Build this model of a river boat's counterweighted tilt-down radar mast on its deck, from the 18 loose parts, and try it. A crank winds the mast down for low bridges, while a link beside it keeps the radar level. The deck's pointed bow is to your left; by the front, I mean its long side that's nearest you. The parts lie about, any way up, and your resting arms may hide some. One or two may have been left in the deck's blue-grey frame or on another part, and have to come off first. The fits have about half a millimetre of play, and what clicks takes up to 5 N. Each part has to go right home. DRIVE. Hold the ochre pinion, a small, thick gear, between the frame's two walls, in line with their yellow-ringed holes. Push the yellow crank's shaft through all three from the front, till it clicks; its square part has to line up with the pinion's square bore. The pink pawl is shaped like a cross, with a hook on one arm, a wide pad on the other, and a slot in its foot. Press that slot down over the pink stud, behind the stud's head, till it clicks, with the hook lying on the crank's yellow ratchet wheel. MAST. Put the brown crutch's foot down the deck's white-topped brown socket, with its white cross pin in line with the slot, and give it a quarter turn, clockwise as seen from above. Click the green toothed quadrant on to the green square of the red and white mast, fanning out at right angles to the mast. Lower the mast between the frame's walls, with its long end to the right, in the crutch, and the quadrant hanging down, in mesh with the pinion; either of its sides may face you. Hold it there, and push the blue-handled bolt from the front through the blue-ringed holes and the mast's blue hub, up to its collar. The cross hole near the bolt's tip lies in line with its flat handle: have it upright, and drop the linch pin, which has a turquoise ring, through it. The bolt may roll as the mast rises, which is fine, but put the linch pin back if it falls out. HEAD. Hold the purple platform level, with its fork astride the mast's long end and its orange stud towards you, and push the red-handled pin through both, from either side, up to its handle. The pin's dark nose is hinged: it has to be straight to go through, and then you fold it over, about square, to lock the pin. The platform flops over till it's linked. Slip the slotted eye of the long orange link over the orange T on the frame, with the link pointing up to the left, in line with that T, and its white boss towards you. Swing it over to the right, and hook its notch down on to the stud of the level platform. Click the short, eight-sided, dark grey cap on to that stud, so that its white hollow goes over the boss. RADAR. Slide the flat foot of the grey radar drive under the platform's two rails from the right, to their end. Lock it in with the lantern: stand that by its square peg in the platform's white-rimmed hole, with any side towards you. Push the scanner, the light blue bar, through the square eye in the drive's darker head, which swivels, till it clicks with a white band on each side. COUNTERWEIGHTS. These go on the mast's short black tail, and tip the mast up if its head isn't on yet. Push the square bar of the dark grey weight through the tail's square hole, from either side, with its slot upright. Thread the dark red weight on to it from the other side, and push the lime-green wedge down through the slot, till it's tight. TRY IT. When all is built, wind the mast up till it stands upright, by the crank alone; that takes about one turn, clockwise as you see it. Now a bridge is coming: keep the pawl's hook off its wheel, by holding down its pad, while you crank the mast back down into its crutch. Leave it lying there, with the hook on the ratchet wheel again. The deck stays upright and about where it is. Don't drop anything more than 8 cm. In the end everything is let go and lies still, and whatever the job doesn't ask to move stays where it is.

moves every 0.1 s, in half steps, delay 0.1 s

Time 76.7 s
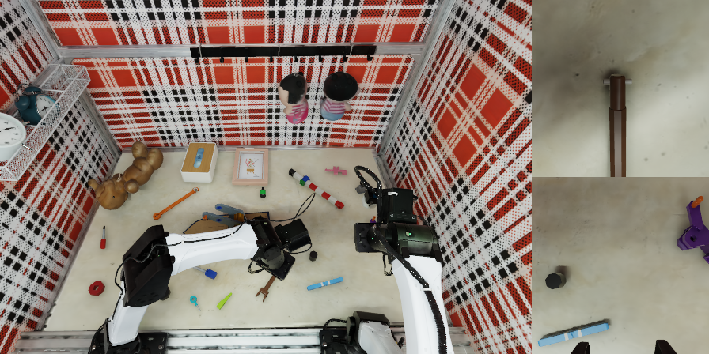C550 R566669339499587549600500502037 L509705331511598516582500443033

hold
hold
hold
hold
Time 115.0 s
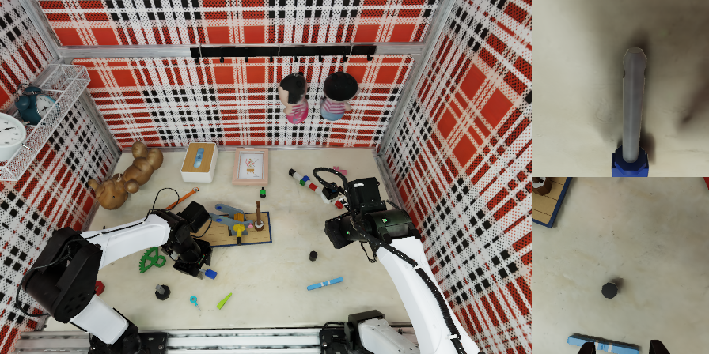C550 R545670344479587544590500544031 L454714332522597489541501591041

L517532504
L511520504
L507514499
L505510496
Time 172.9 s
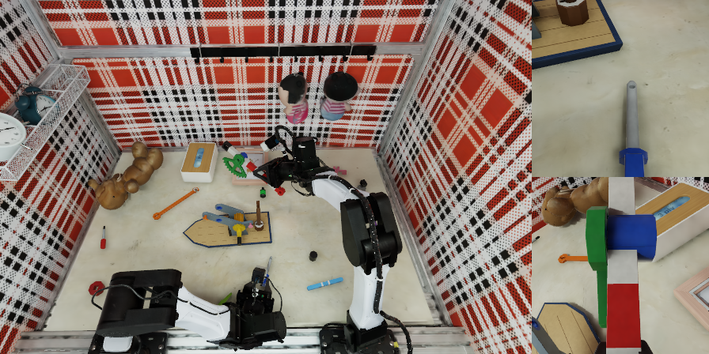C550 R491674400414539532545532583016 L499714325520545587597502477029

L514508514497506500500
L512506508496506498500
L509502505496504498500
L508504504496504498500
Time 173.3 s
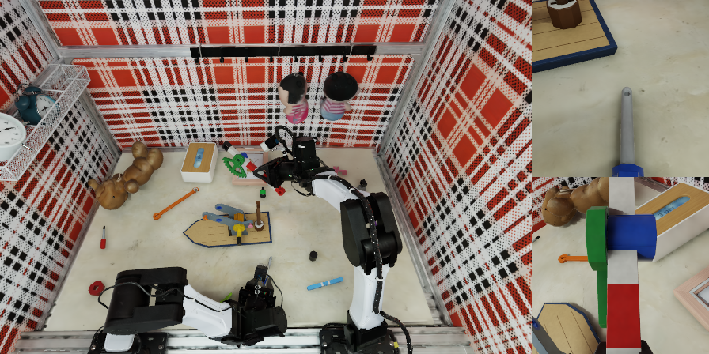C550 R491674400414539532545532583016 L500715327521544587597502476029

L505504503
L505504503
L504504505
L503502503
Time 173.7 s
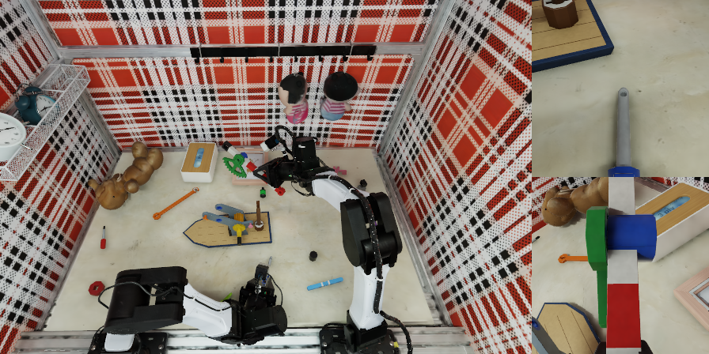C550 R491674400414539532545532583016 L501715328522545587597501475029

hold
hold
hold
L500500500500500500471
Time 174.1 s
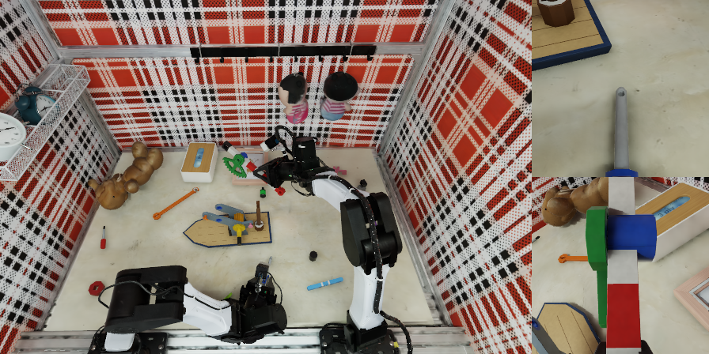C550 R491674400414539532545532583016 L501716328522546586597501474029

L500500500500500500471
L500498500500500500489
L500498500500498500491
L500498500500498500491
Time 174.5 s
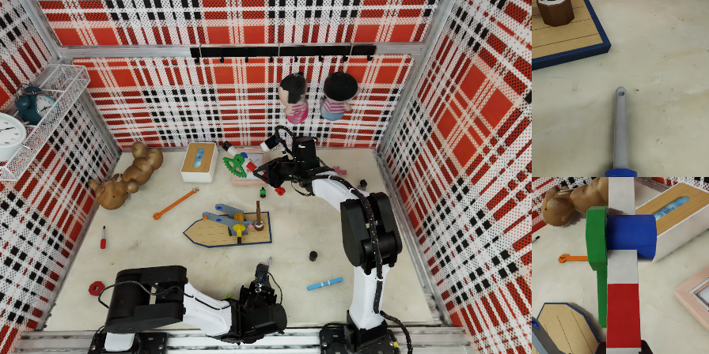C550 R491674400414539532545532583016 L501716328523546586597501474010

L500498500500500500491
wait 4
L500490500
L500482500
R493486495514496501490 L497462497
R488472489525494502490 L499444496
R464444478550486498490 L480424491501496494491
R441414473571480495490 L461414488501492494491
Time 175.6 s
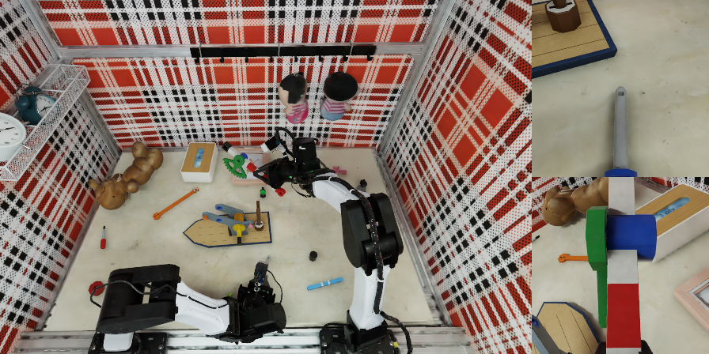C550 R491674399413537533545529585016 L499712328521547586597503474010

R409408474577470480490 L424414487503486495491
R391420476576468466490 L390420487504482499491
R402458485550470451490 L359430503508474504491
R422502487527474439490 L346432518512468505491
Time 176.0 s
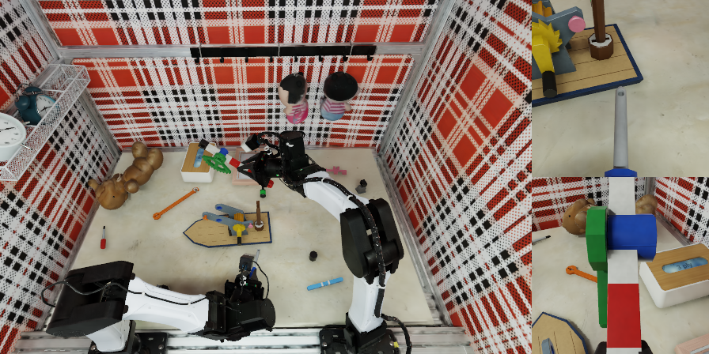C550 R477658393410532530530495595016 L489698326519546587598498480010

R454564476500476428490 L361444548515462506491
R478616458478478417490 L377456574518458506491
R505636431465476414490 L419474578515464506491
R520628411461474415490 L455484568512472505491
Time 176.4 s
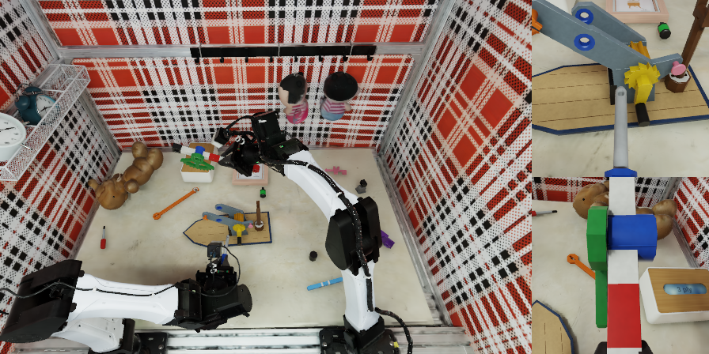C550 R465655390419555521511480597016 L468690336499542591600500502010

R535610401461474425490 L487488544510486502491
R543594402464476431490 L503490532510492502491
R542588416469482447490 L511486519510498500491
R536584434474488459490 L510484512509498498491
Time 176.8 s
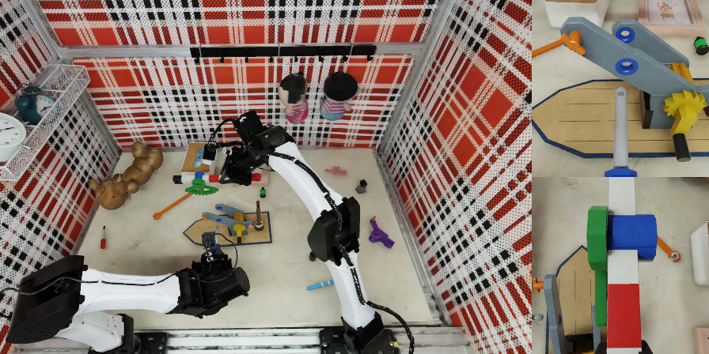C550 R468663378436576505496491599016 L466691341493540591600502507010

R526576453480492470490 L508482509509498498491
R517558468488494479490 L506484508507498499491
R511534478494496487490 L505484509507498499491
R507522484497496490490 L504486507506498498491
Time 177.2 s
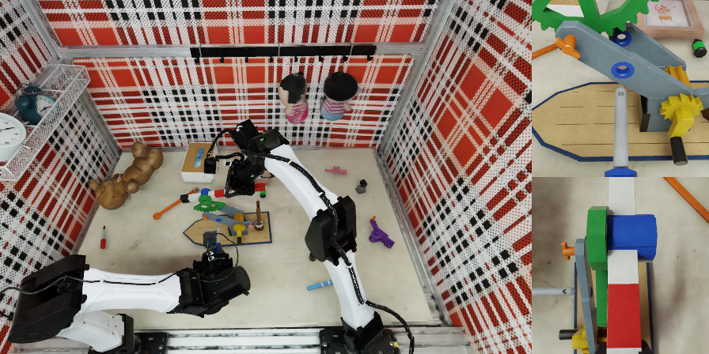C550 R471671374443582497494499600016 L466690341493540592600502507010

R503508487501496494490 L504488507506498498491
R501500489502496496490 L504490505
R501502489502496496490 L503494503
R503502487501496494490
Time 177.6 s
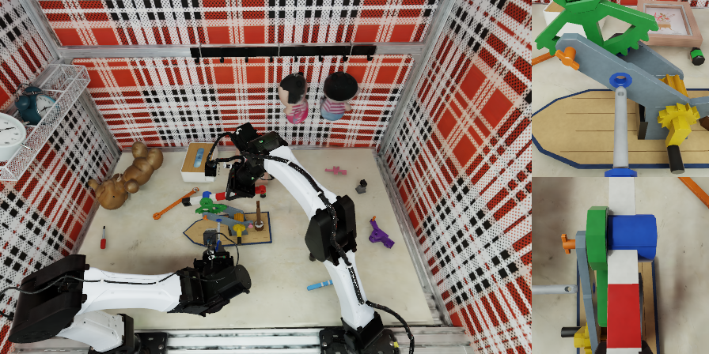C550 R471673373444583496494500600016 L467689342493537593600501508010

R503502487
R502500490
R505500493
R505498496
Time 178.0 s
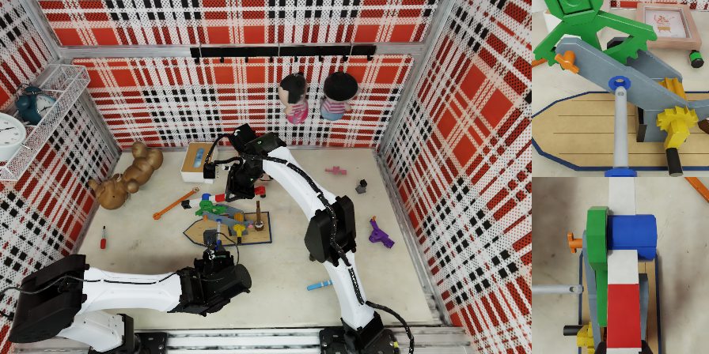C550 R471673372446584496492500600016 L467688342493537593600500508010

hold
R500496500
R498496501
R500494503
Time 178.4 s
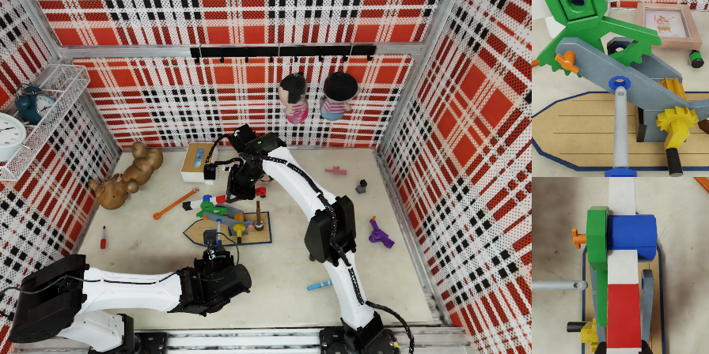C550 R471673371447584495492501600016 L467688342493537593600500508010

R498494501
R498494504
R498496501
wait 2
R500504500
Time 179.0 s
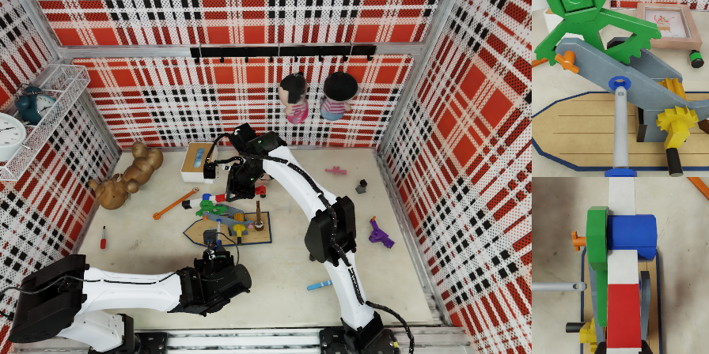C550 R471672372446584496492500600016 L467688342493537593600500508010

R500504500
R500504500
R500504500
R500504500
R500504500
R500508500
R500510500
R498514501
R497514503
R497512503
R497514503
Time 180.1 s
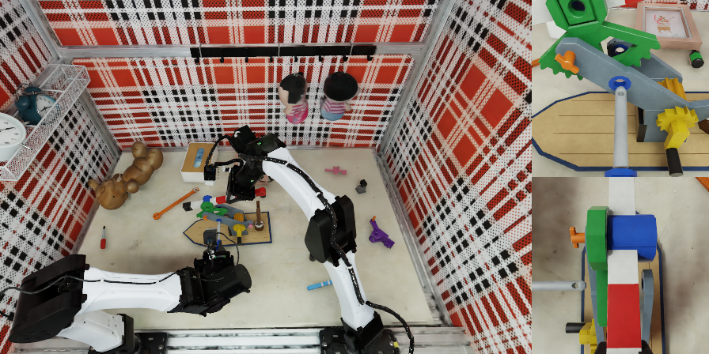C550 R471675371447585495492501600016 L467688342493537593600500508010

R497514503
R497512503
R498512504
R498514504
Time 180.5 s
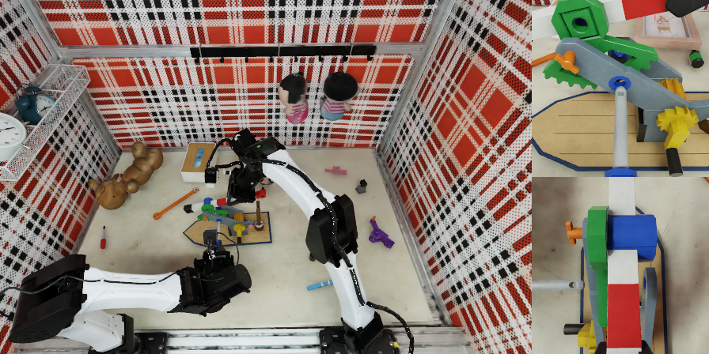C550 R471678371447585495492501600016 L467688342493537593600500508010

R500512503
R501514504
R501512504
R504512505
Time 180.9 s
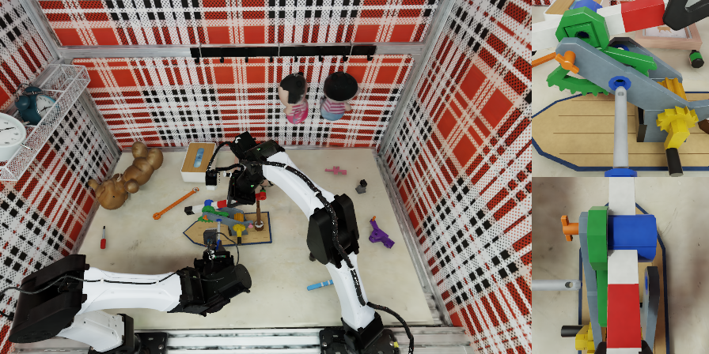C550 R472680371447585495492501600016 L467688342493537593600500508010

R504514505
R505514503
R507514502
R508514501
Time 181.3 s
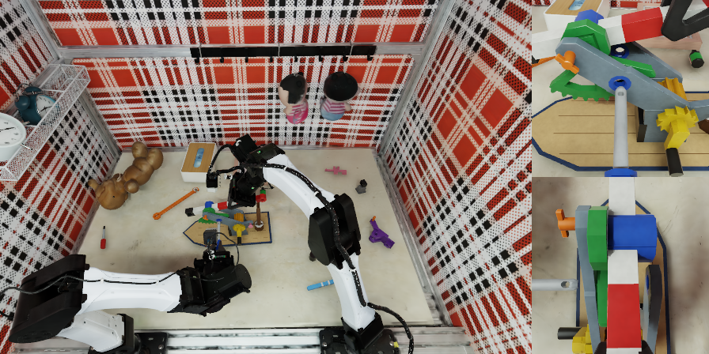C550 R472682371447584495492500600016 L467688342493537593600500508010

R511516501
R511514501
R513514500
R514514501
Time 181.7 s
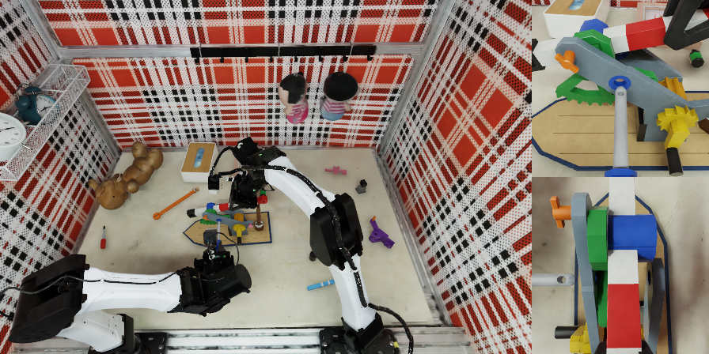C550 R473685371447584496492500600016 L467688342493537593600501508010

R514512501
R514512501
R514512501
R513510503
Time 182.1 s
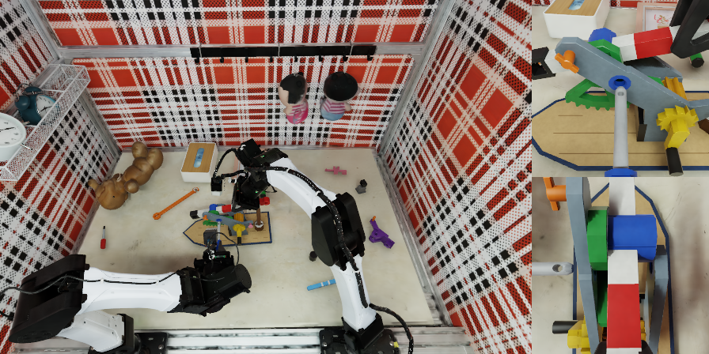C550 R475687371447585496492500600016 L467688342493537593600501508010

R514512501
R514512501
R511510501
R511508501
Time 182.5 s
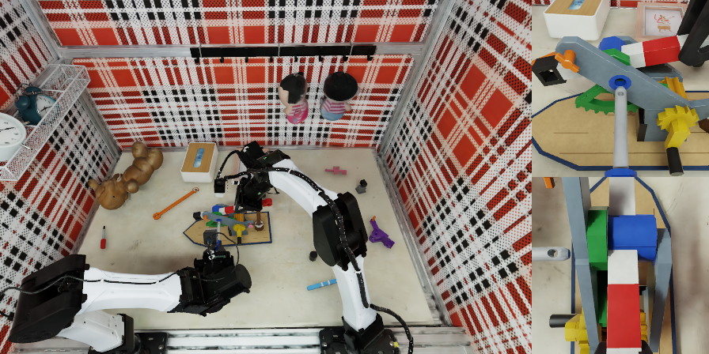C550 R477689372447585496492500600016 L467688342493537593600501508010

R511508501
R508506501
R506502501
hold
